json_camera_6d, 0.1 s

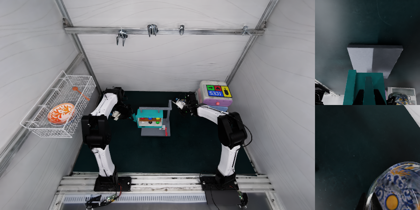R 175 32 990, -32 5 95, 62 -75 24, 9. L -173 90 863, 41 60 69, 0 -75 66, 10. Camera 865, 1 -64 -76
{"right": {"position": [0.175, 0.032, 0.990], "rotation": [-0.719, -0.664, -0.207, 0.619, -0.746, 0.244], "gripper": 0.009}, "left": {"position": [-0.173, 0.090, 0.863], "rotation": [-0.913, 0.267, 0.309, 0.003, -0.752, 0.659], "gripper": 0.010}}

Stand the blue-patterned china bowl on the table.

{"right": {"position": [0.164, 0.028, 1.013], "rotation": [-0.746, -0.606, -0.276, 0.547, -0.794, 0.265], "gripper": 0.002}, "left": {"position": [-0.173, 0.090, 0.863], "rotation": [-0.913, 0.267, 0.308, 0.003, -0.752, 0.659], "gripper": 0.000}}
